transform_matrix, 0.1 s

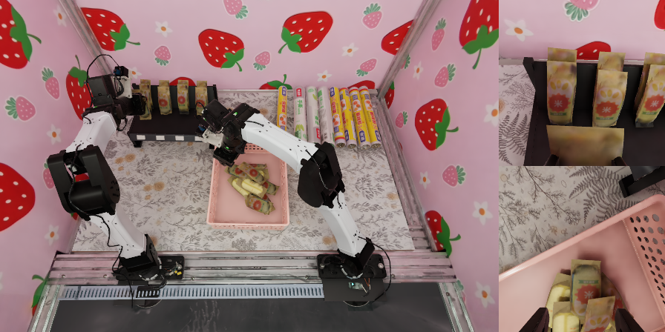R 329 73 126, 19 19 -96, 87 -48 7, 55. L 516 378 200, 81 -12 -57, -8 -99 10, 32. Camera -167 -3 889, 51 1 -86, -1 -100 -1
right matrix: 0.450 0.874 0.186 0.329 0.856 -0.481 0.191 0.073 0.256 0.073 -0.964 0.126; gripper: 0.055
left matrix: 0.576 -0.081 0.814 0.516 0.032 -0.992 -0.121 0.378 0.817 0.096 -0.569 0.200; gripper: 0.032

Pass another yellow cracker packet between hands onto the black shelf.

right matrix: 0.477 0.854 0.208 0.326 0.865 -0.497 0.060 0.062 0.155 0.151 -0.976 0.112; gripper: 0.054
left matrix: 0.595 -0.043 0.802 0.529 -0.007 -0.999 -0.049 0.392 0.803 0.024 -0.595 0.186; gripper: 0.030
